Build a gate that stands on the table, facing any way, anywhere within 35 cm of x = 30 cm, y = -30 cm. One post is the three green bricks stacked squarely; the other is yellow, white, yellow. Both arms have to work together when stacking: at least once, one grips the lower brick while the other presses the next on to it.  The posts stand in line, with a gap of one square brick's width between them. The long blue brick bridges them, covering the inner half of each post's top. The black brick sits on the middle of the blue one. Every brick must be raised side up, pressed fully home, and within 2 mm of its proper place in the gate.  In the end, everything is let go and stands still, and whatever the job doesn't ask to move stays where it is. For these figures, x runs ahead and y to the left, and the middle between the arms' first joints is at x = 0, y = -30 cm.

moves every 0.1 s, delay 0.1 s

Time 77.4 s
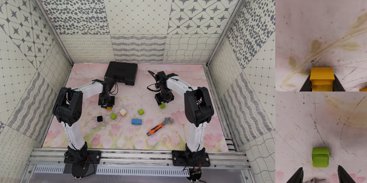C555 R537713376500600499594500535058 L446721373500600498600500503031

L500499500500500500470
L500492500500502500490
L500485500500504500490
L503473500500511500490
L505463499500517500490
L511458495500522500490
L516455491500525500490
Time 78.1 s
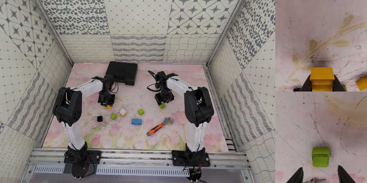C555 R537713376500600499594500535058 L447714375500600498600500490031

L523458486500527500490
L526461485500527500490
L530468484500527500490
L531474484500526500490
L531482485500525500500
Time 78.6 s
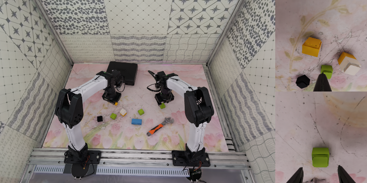C555 R537713376500600499594500535058 L460703372500600499590500457000

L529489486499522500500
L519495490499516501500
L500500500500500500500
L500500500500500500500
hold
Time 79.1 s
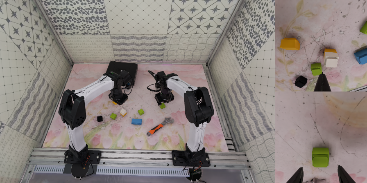C555 R537713376500600499594500535058 L467700369500600500582500442000

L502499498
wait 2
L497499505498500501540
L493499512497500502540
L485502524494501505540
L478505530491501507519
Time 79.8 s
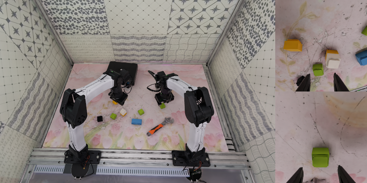C555 R537713376500600499594500535058 L467700373499600498582500442046

L479505521492502507512
L480508514491503507500
L482508507491503507500
L485508511492503506500
L486508506493502505500
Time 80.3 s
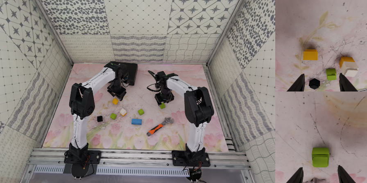C555 R537713376500600499594500535058 L462704383493599491581500441057

L486508502494501505500
L489508500494501504500
L492508501495501504500
L493509502496501503500
L493506499496501503500
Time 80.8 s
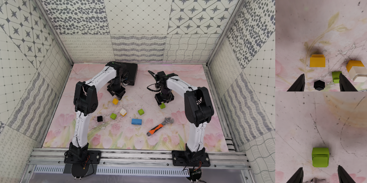C555 R537713376500600499594500535058 L459708386489598486580501440057

L494505498497501503500
L494506498497500503500
L495508498496500503500
L495508498496500502500
L495505498497500502500
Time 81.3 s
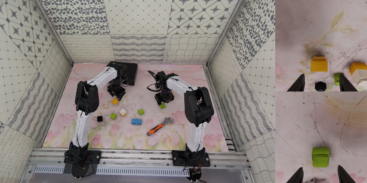C555 R537713376500600499594500535058 L458711386487598484580501440057

L495502498
L496500498
L496500498
L496500498
L496500498
L497500498
L498500499
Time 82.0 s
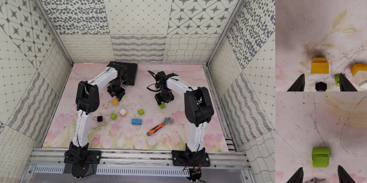C555 R537713376500600499594500535058 L457711385486597483580501440057

hold
hold
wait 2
L499506500498500500500
L498511501497500501500
L498512500497499501500
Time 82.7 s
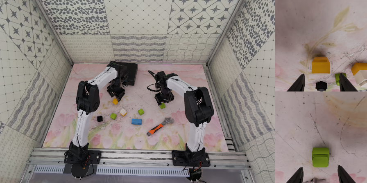C555 R537713376500600499594500535058 L457712386485597481580501440057

L499512500497499501500
L500509499
L500508500498500500500
L500508500
L500509500498499501500
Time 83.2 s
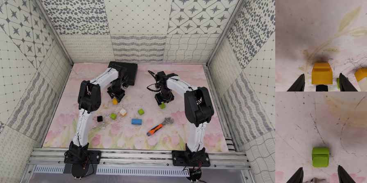C555 R537713376500600499594500535058 L456716385483596478580500440057

L501508500
L502507500
L501504500
L501502500
L502502500
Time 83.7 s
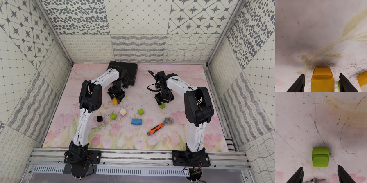C555 R537713376500600499594500535058 L456718385483596476580500440057

L501502500
L502502500
L501502500
L501502500
L501502500
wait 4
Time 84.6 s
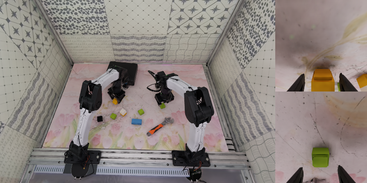C555 R537713376500600499594500535058 L456719385483596477580500440057

hold
hold
L500499500499500500460
L500499500499500500460
L500499500499500500461
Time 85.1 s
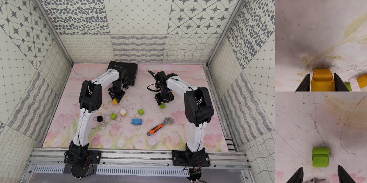C555 R537713376500600499594500535058 L456719385483596477580500441031

L501499500499500500470
L501499500499500500470
L500499500500500500470
L500493500503501498490
L500488501506501496490
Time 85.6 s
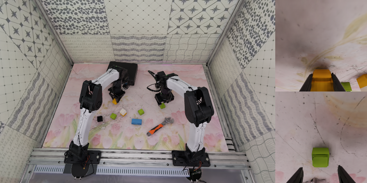C555 R537713376500600499594500535058 L456719385483596476580500440031

L500487502512502491490
L500486504518503487490
L502485510524503483490
L505484519528503480490
L508484525531504478490
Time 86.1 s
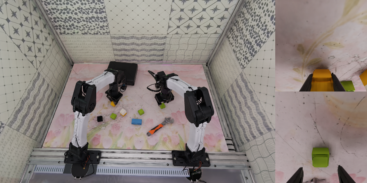C555 R537713376500600499594500535058 L453718381492599487580499440031

L509485527531504478490
L509486528531505478490
L510485529532505478490
L510483529532505478490
L511481529533505478490
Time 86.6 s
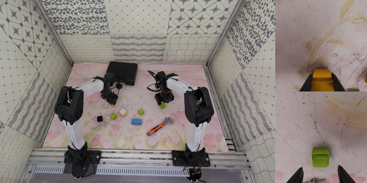C555 R537713376500600499594500535058 L452718382513598512579497438031

L511480530533505477490
L511480529533505477490
L510480528533506477490
L509479526533506478490
L509479524533506479490
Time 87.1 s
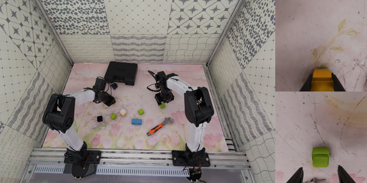C555 R537713376500600499594500535058 L452718387537585538577495436031

L508480522532506479490
L507481520532506479490
L505482517531506480490
L505483516530505480490
L505484514529505480490
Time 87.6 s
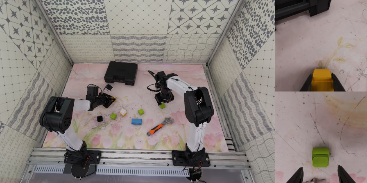C555 R537713376500600499594500535058 L452717391556559558574495433031

L504486510528504480490
L504487506526504481490
L503490502519503487490
L502493498512502492490
L502496496507501496490
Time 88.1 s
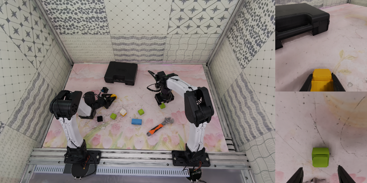C555 R537713376500600499594500535058 L453717395567532567571498430031

L501498496505501497490
L501501496503501498490
L501500495
L500500495
L500500494
